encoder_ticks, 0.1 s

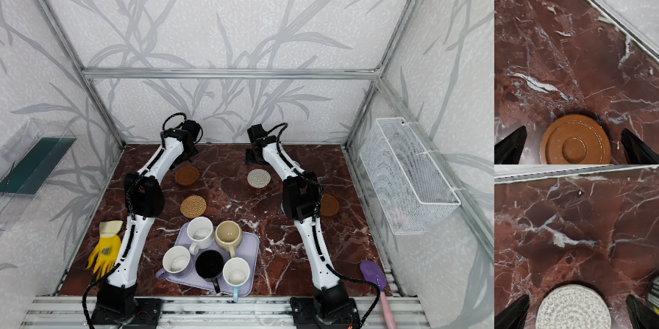R joints 21 148 136 -53 13 24, 574 -132 66, 47 -5 -88, -11 -99 0, 93. L joints -15 152 148 -68 -30 -54, 570 237 88, 38 40 -83, 70 -71 -2, 93. Camera -124 -62 877, 64 0 -77, 0 -100 0
2285,3736,3601,1449,2191,2318,93,1881,3776,3735,1274,1711,1431,93

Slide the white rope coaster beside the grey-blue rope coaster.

2290,3761,3615,1469,2200,2323,93,1884,3774,3740,1272,1703,1422,93
